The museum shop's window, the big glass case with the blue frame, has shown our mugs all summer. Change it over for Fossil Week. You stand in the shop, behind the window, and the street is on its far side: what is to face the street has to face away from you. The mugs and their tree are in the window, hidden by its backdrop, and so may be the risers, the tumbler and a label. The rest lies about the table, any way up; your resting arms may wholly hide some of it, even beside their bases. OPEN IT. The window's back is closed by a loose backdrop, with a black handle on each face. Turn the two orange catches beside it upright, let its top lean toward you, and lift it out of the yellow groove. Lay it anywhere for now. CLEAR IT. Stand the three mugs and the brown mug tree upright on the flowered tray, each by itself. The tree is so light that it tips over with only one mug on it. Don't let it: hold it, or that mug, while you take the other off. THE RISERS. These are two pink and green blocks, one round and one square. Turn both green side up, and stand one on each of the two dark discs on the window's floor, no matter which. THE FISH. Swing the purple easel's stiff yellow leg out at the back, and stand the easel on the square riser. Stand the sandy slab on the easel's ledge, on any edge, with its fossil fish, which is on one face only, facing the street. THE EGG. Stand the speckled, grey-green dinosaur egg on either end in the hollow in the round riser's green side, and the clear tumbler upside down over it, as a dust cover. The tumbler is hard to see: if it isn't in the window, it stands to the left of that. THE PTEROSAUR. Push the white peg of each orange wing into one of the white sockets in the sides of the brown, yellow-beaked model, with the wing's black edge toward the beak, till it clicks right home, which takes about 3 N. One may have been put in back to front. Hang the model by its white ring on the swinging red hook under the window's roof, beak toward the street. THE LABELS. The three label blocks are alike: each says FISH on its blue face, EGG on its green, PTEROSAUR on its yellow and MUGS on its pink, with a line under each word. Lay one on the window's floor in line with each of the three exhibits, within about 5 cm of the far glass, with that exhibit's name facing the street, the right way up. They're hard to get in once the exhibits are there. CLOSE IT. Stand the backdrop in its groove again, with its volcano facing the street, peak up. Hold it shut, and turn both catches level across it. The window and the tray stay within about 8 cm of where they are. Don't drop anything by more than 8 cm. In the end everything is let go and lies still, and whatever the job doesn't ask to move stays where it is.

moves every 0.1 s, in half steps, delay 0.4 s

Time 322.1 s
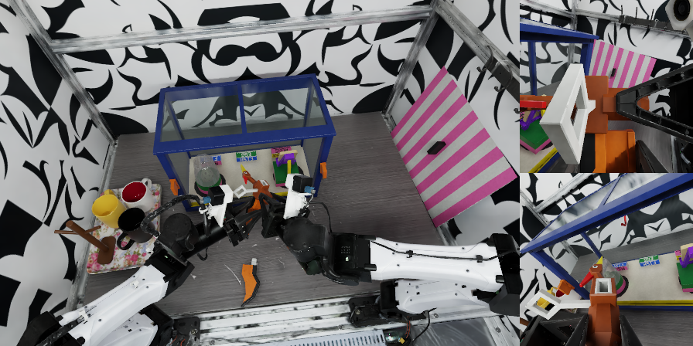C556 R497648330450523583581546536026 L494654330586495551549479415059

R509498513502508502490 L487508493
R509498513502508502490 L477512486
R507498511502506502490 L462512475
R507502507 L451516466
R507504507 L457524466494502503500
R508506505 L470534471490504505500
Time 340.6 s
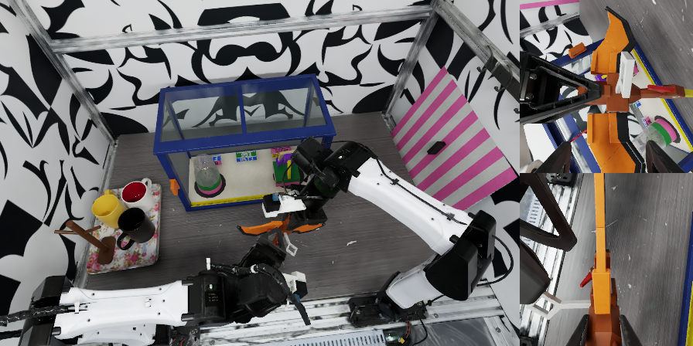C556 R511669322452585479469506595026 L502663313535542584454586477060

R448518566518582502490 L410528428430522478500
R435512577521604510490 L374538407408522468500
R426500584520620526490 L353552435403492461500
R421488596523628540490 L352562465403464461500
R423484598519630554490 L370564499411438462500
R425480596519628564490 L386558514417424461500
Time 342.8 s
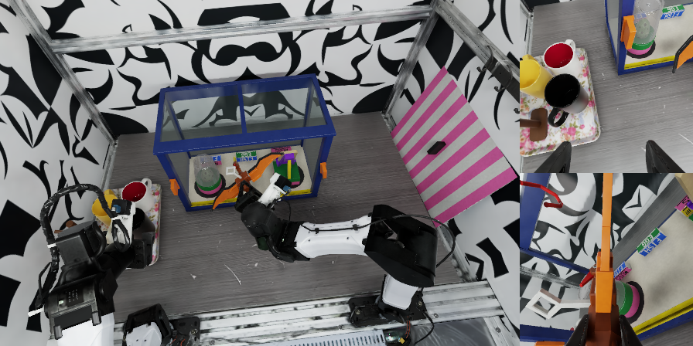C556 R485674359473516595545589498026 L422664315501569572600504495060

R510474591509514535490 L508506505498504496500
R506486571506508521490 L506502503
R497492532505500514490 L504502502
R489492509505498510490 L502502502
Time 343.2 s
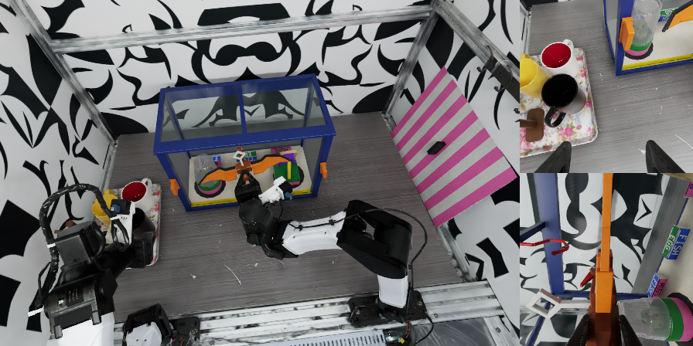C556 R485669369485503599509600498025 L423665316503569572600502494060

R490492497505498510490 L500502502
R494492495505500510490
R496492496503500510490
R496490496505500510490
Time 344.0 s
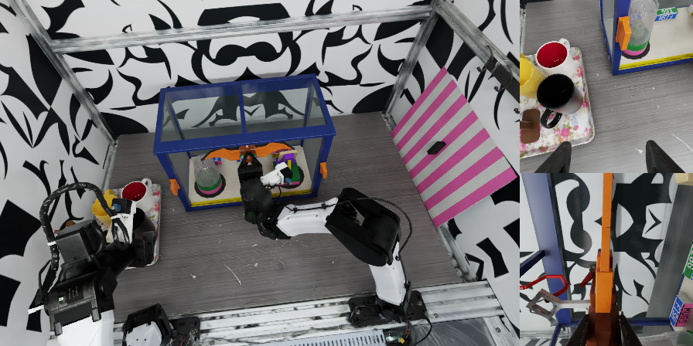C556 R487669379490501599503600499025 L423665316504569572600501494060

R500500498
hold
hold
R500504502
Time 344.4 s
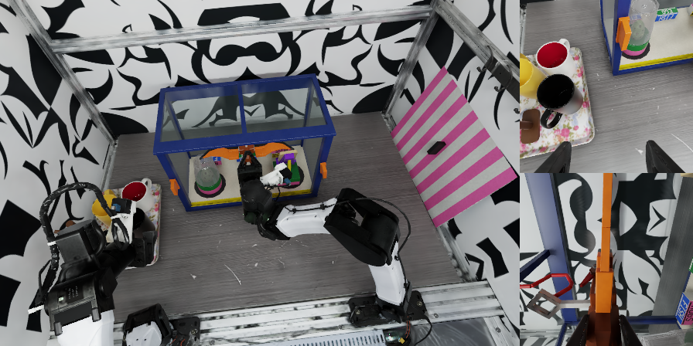C556 R487668379489499599500600501025 L423665316504569572600501494060

R499504506
R499506512498498500490
R501508516
R500506520
R498508522
R500508526
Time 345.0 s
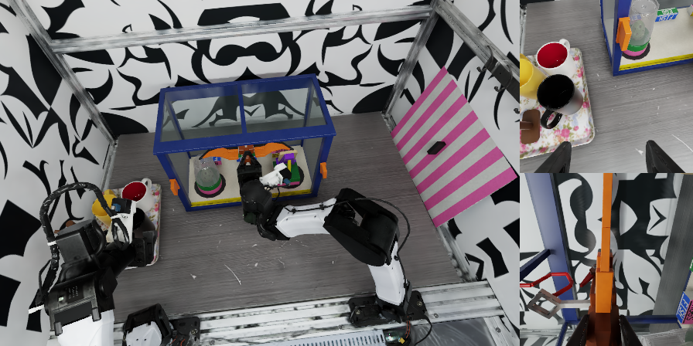C556 R486668379489499599500600501025 L423665316504569572600501494060

R502510526
R502508522
R502508518
R503506512
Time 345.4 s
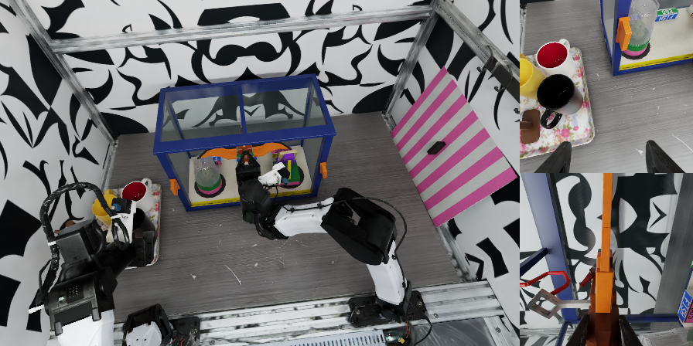C556 R485668380488499599498600501025 L423665316504569572600501494060

R503506510
R503506510
R503506510
R505506510
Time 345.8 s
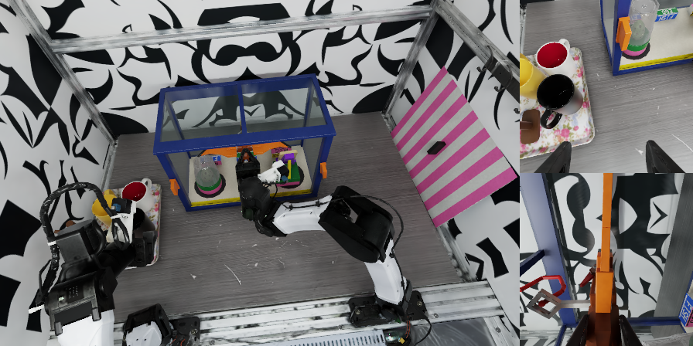C556 R485669382488499599498600501025 L423665316504569572600501494060

R505506508
R504504504
hold
hold
hold
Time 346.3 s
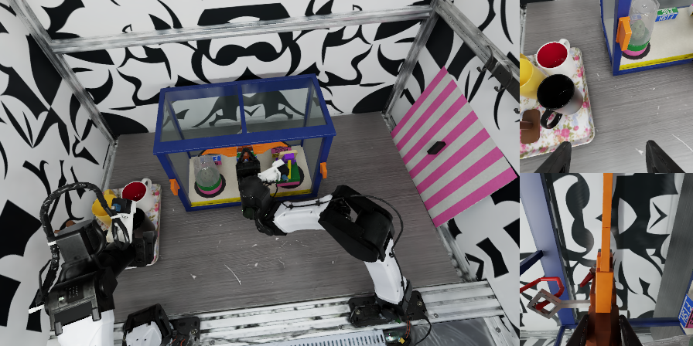C556 R485669383488499599499600501025 L423665316504569572600501494060

hold
hold
R500500502
R500500504
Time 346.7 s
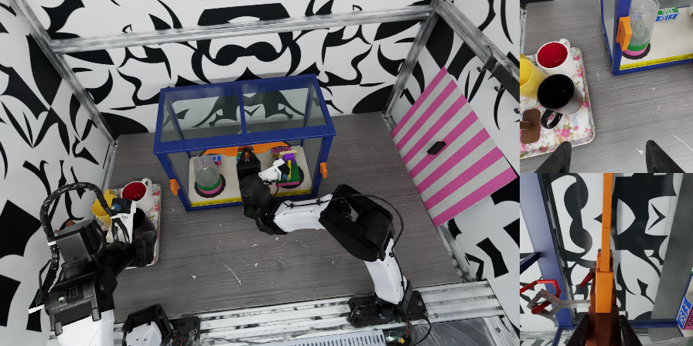C556 R485670384488500599500600500026 L423665316504569572600501494060

R499502510
R499506516
R500510518
R501514516
R501514510
R499512506
R500506504
R500504502
hold
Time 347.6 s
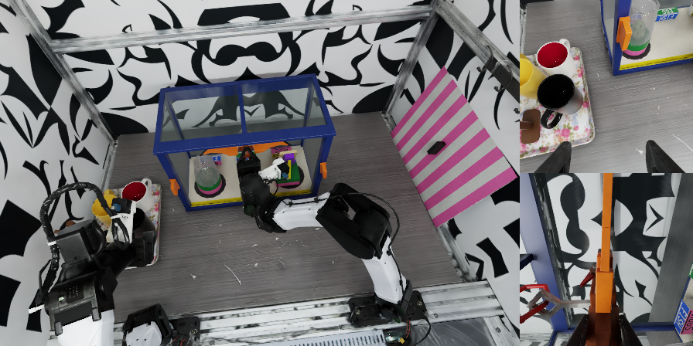C556 R485673386488501599501600499026 L423665316504569572600501494060

hold
hold
hold
hold
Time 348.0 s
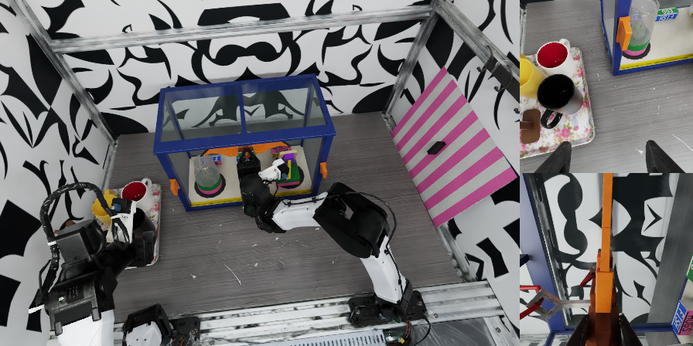C556 R485673386488500599500600500026 L423665316504569572600501494060

hold
hold
hold
R500500500500502498540
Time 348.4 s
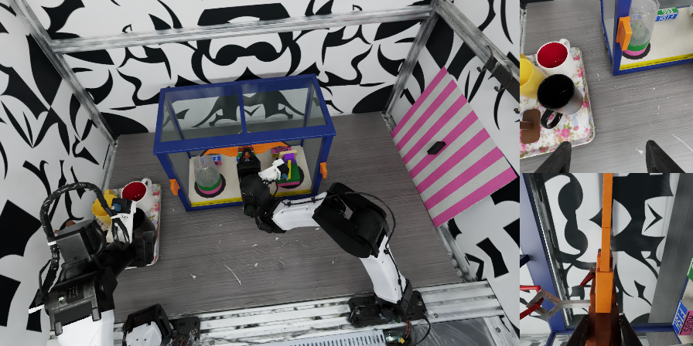C556 R485674386488500599499600500026 L423665316504569572600501494060

R500500500500502498540
R500500500500502498532
hold
hold
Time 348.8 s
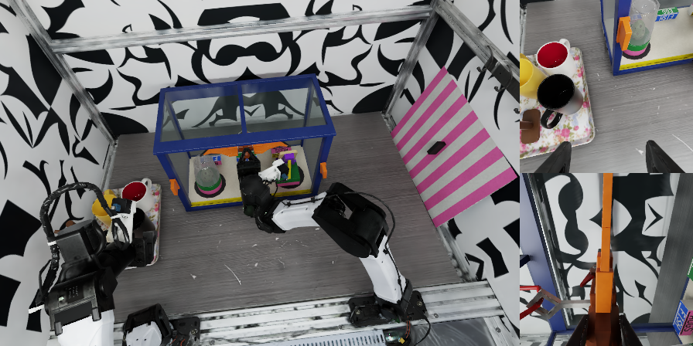C556 R485674386488500599499600500033 L423665316504569572600501494060

hold
hold
R504502472
R507502446500502500500
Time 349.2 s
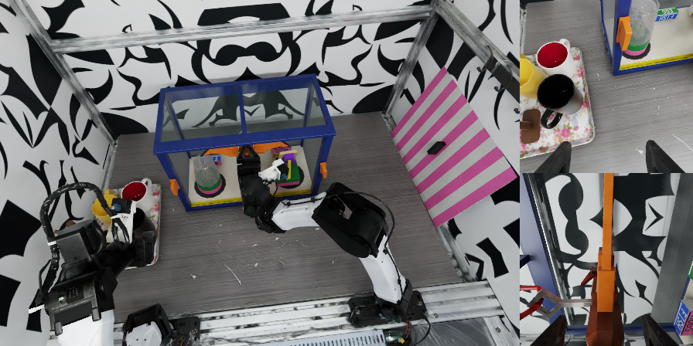C556 R485673387488499599499600501065 L423665316504569572600501494060

R514506413
R512500385500500500500
R529478394497504494500
R549464418491506485500
R586456455481512470500
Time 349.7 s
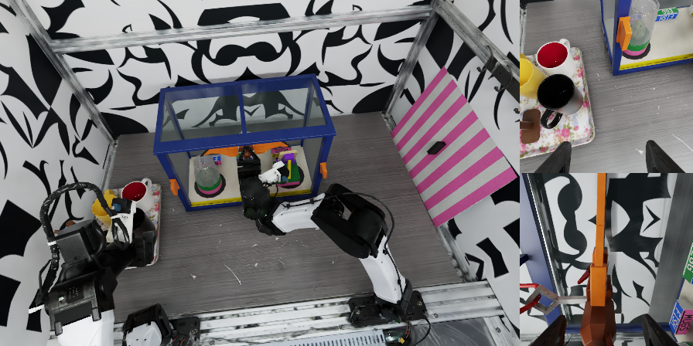C556 R485678382488501599502600499065 L423665316504569572600501494060

R611466475472514455500
R640476482463516443500
R660494480456516434500
R680510465450512425494
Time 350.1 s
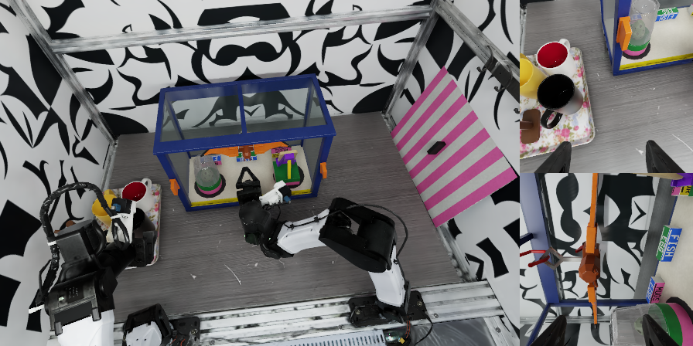C556 R488675366487506599510599495065 L423665316504569572600501494060

R689520450445508421494
R696526441439504420493
R698528437433502420500
R697520455430506426494
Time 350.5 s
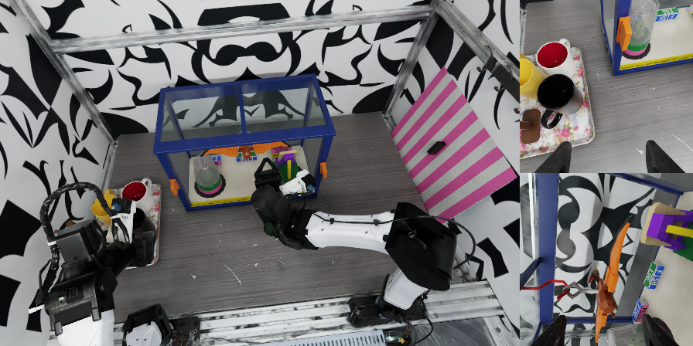C556 R508664366498522598531593480063 L423665316504569572600501494060

R693506471429512434500
R689498496432524446495
R684496512436532454500
R676502529441540463500
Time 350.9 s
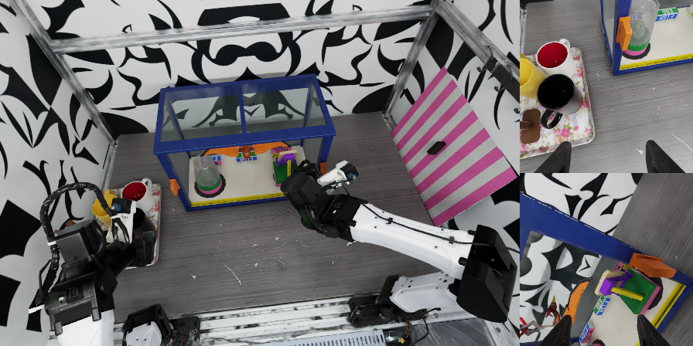C556 R537662361514545588556570455054 L423665316504569572600501494060

R669510537447544467500
R665516540452546470500
R659514544458546470500
R654518550465546469500
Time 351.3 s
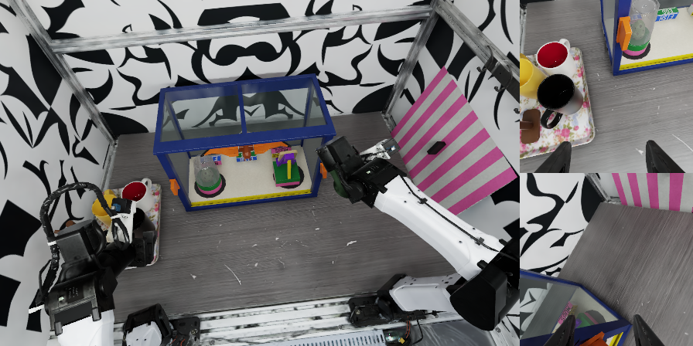C556 R567658368542561567555542428050 L423665316504569572600501494060

R652520551467544465500
R652532549471542463500
R652542549473540464500
R640550530479530470500
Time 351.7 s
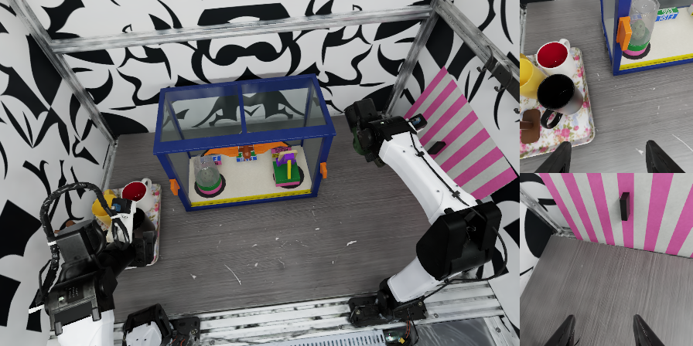C556 R592662381564566540536520409050 L423665316504569572600501494060

R627552517484520477500
R593534496489510483500
R565520492495504488500
R535510491495500490500
